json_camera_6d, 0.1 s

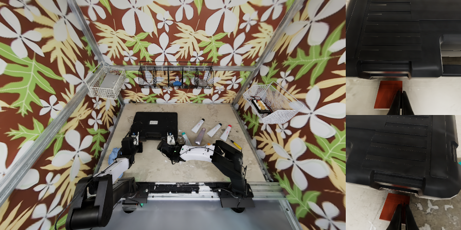R -19 214 793, -13 -9 99, 99 -11 12, 4. L -255 212 795, 1 -11 99, 100 1 -1, 4. Camera 797, 0 -63 -78
{"right": {"position": [-0.019, 0.214, 0.793], "rotation": [-0.096, -0.990, -0.107, 0.987, -0.109, 0.115], "gripper": 0.004}, "left": {"position": [-0.255, 0.212, 0.795], "rotation": [0.007, -0.994, -0.113, 1.000, 0.008, -0.005], "gripper": 0.004}}

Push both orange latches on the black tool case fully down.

{"right": {"position": [-0.012, 0.238, 0.798], "rotation": [-0.131, -0.991, -0.041, 0.986, -0.134, 0.097], "gripper": 0.003}, "left": {"position": [-0.255, 0.238, 0.800], "rotation": [0.012, -1.000, -0.027, 1.000, 0.012, -0.001], "gripper": 0.004}}
